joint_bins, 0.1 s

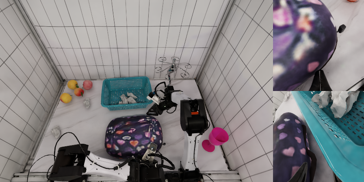R joints 4 121 83 -48 -52 -46, 385 -146 64, -3 79 -61, 77 -37 -52, 44. L joints -92 112 70 -21 -44 -52, 107 -129 72, 68 -33 -65, -46 -89 -3, 0. Camera -125 -58 887, 64 0 -76, -1 -100 0

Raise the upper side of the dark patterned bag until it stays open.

128 128 128 126 128 126 122 128 128 128 128 128 128 0
